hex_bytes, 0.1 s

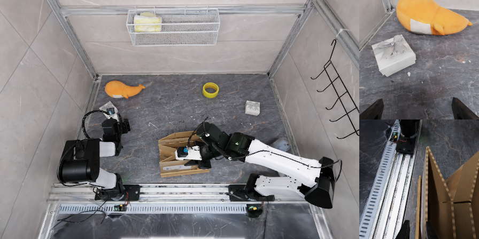R 24 731 237, -68 72 -9, -15 -2 99, 20. L -339 859 505, -20 48 85, 98 2 22, 82. Camera 922, -1 86 51, 100 1 0

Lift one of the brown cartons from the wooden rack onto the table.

8057FC853800800800CD38008008008008008003A9
